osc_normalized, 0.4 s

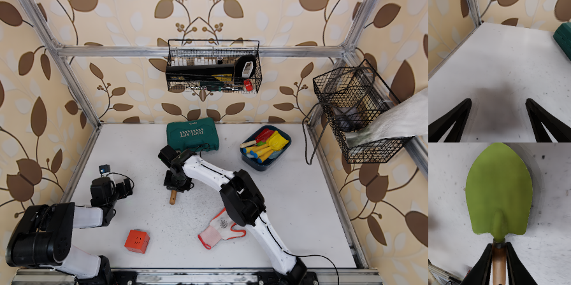R 337 106 35, 9 29 -95, -7 -95 -30, 21. L 357 351 47, 82 19 -54, 24 -97 2, 93. Camera -132 -63 889, 64 1 -76, 0 -100 -1

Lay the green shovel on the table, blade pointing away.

[0.000, -0.002, -0.003, 0.000, 0.001, 0.003, 0.17, 0.000, 0.000, 0.000, 0.000, 0.000, 0.000, -1.00]
